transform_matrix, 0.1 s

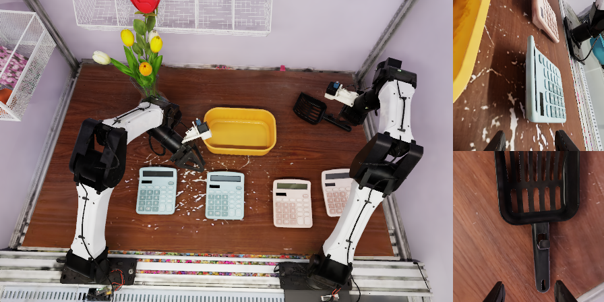R 493 -429 88, 22 22 -95, 85 -52 8, 45. L 308 37 58, -48 -75 -45, -70 2 71, 45. Camera -19 -35 840, 44 -1 -90, 2 -100 2
right matrix: 0.478 0.850 0.219 0.493 0.825 -0.521 0.219 -0.429 0.301 0.076 -0.951 0.088; gripper: 0.045
left matrix: 0.527 -0.703 -0.478 0.308 -0.659 0.017 -0.752 0.037 0.536 0.711 -0.455 0.058; gripper: 0.045

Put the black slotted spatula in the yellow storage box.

right matrix: 0.396 0.881 0.259 0.504 0.858 -0.455 0.238 -0.435 0.328 0.128 -0.936 0.086; gripper: 0.046
left matrix: 0.527 -0.703 -0.478 0.307 -0.659 0.017 -0.752 0.038 0.536 0.711 -0.455 0.058; gripper: 0.046
